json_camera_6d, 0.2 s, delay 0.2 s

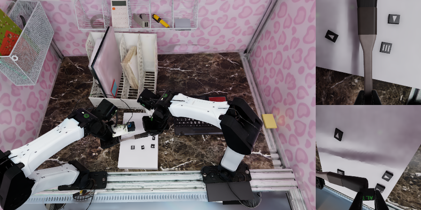R -35 123 826, -32 60 74, 92 1 39, 16. L -174 153 820, 28 45 85, 24 82 -52, 10. Camera 875, -2 -50 -87
{"right": {"position": [-0.035, 0.123, 0.826], "rotation": [-0.225, -0.802, 0.553, 0.920, 0.012, 0.392], "gripper": 0.016}, "left": {"position": [-0.174, 0.153, 0.820], "rotation": [0.928, -0.350, -0.126, 0.240, 0.821, -0.517], "gripper": 0.010}}

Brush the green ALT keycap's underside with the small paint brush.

{"right": {"position": [-0.039, 0.112, 0.817], "rotation": [-0.247, -0.828, 0.504, 0.889, 0.013, 0.458], "gripper": 0.009}, "left": {"position": [-0.173, 0.141, 0.806], "rotation": [0.928, -0.351, -0.123, 0.247, 0.829, -0.501], "gripper": 0.000}}
